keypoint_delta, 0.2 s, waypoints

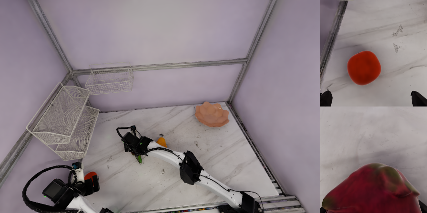R -197 827 480, -32 73 61, 94 13 33, 92. L -384 742 220, -16 78 61, 97 0 25, 93. Camera 869, -2 72 70, 100 3 0

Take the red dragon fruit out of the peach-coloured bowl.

R499493500494496499502500503 L500500500500500500500500500
